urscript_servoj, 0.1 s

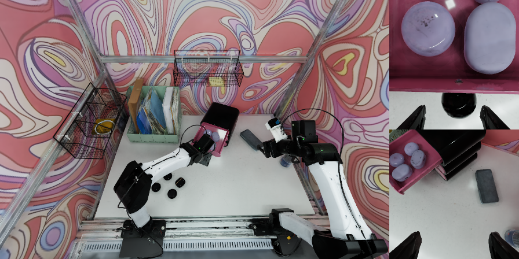R joints 1 62 76 -63 -14 -16, 276 -259 292, 63 26 -73, 38 -93 0, 72. L joints -46 98 74 -37 -13 -17, 317 27 128, 49 -18 -85, -42 -91 -5, 59. Camera -127 67 881, 64 -1 -77, -1 -100 0
servoj([0.0192, 1.0903, 1.3256, -1.0973, -0.2488, -0.2874]) # right
rq_move(61) # right
servoj([-0.8061, 1.7075, 1.2839, -0.6422, -0.2315, -0.3051]) # left
rq_move(97) # left

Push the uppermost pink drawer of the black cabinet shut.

rq_move(59) # right
servoj([-0.8110, 1.6782, 1.2939, -0.6032, -0.2273, -0.3132]) # left
rq_move(95) # left
